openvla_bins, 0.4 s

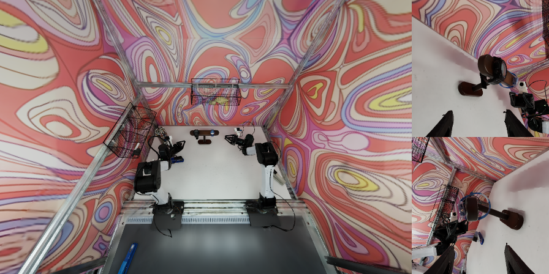R 174 6 983, -93 -30 21, 11 30 95, 56. L -188 48 915, 52 -54 66, 58 -34 -74, 55. Camera 896, 0 -62 -78

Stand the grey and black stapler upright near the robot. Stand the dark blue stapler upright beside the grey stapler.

152 145 118 133 163 139 153 123 138 122 124 99 153 152
